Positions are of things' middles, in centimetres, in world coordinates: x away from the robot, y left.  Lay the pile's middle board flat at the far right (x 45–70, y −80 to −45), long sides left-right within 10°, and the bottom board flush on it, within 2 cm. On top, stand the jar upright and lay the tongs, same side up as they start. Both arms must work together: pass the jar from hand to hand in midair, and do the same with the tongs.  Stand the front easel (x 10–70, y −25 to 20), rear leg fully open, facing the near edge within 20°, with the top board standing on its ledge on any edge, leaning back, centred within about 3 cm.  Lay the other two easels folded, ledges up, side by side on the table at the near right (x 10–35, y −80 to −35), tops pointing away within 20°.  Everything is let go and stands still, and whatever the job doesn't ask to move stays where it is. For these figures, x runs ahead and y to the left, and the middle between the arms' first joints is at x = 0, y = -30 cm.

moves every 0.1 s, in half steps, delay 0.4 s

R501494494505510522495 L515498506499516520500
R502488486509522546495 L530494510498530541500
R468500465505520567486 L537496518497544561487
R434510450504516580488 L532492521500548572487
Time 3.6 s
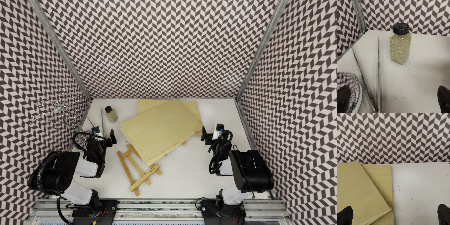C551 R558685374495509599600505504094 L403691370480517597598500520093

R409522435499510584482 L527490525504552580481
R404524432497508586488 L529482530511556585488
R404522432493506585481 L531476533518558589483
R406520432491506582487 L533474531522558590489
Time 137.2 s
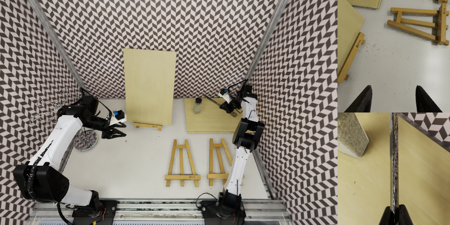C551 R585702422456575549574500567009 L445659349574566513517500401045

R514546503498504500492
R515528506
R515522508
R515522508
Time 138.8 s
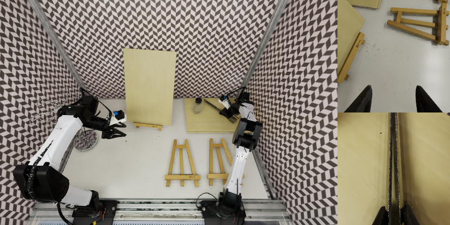C551 R588714423459577549576499565034 L445659349574566513517500401045

hold
R500498500500500500528
R500498500500500500528
R500498500500500500516
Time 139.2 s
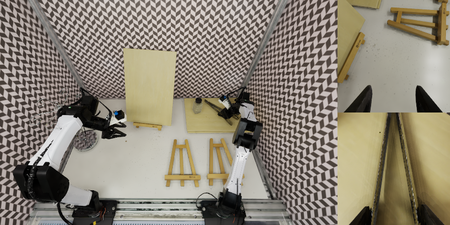C551 R589714423459577549576499564055 L445659349574566513517500401045

hold
hold
hold
R499502498498500500510
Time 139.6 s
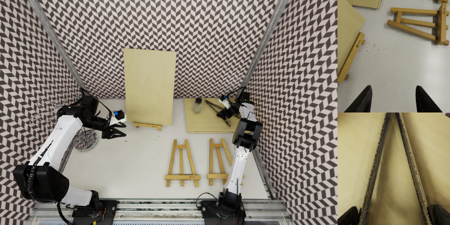C551 R589714424459577550577499564083 L445659349574566513517500401045

R499502498498500500510
R499502498498500500506
hold
hold
hold
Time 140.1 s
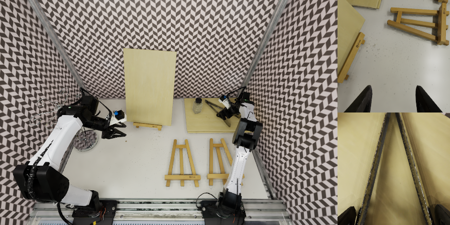C551 R589714424459577550577499564092 L445659349574566513517500401045

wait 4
R495492488495498503500
R492486475488498505500
R496454483495498503500
R504426493502498500500
R507404489509498498500
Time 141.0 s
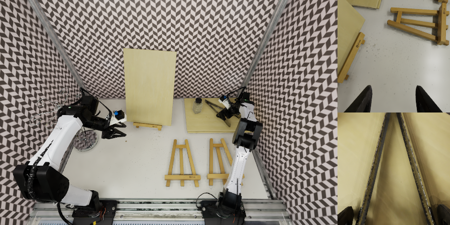C551 R589714423459577549577500564092 L445659349574566513517500401045

R507390481513498497500
R495398447507498498500
R486392424506498500500
R480392418506498500500
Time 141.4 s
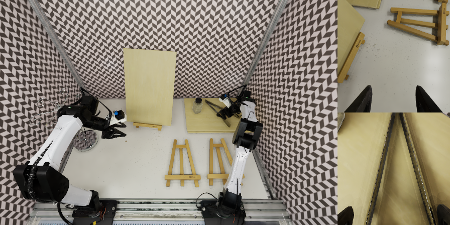C551 R589708423459578548577501564092 L445659349574566513517500401045

R482398427511496499500
R486416443511496499500
R488434449509496498500
R491450463508498500500
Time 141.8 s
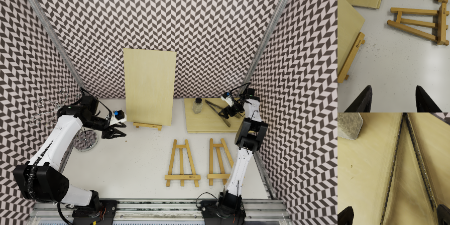C551 R587698412459579546577503564092 L445659349574566513517500401045

R491458471508498500500
R494462482508498500500
R496464491510498501500
R498464493510498501500
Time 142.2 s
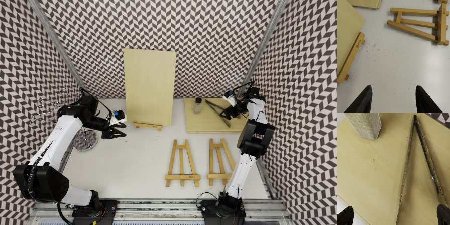C551 R586690405459579547577502564092 L445659349574566513517500401045

R498464493510498501500
R498464493510496501500
R496466493510496501500
R495468495508496500500
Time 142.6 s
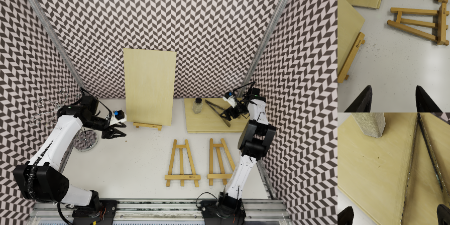C551 R585689403459579546577503563092 L445659349574566513517500401045

R495476497506498500500
R496490501
hold
R500508502
R500508502
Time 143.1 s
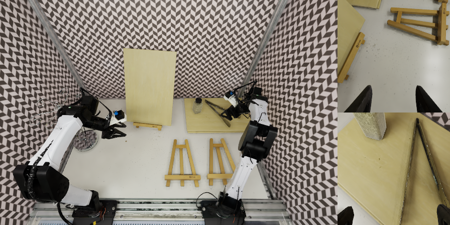C551 R585685402459577549577500564092 L445659349574566513517500401045

R500506502
R500506502
R500506502
R500506500
R500506500
R500506500
R500506500
R500506500
R500506500
R500506500
R500506500
R502506500
R502504500
R502504500
R500504500
R500504500
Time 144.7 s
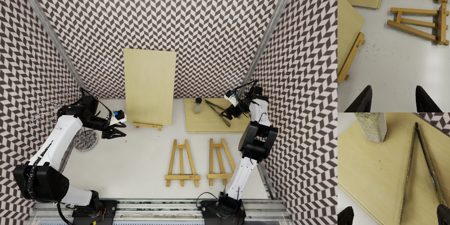C551 R585684402459577549577499564092 L445659349574566513517500401045

R500504500
R502504500
R502504500
hold
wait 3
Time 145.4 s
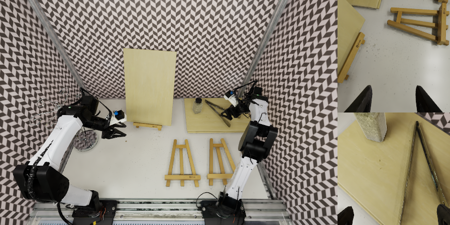C551 R585685402459577549577500564092 L445659349574566513517500402045

done
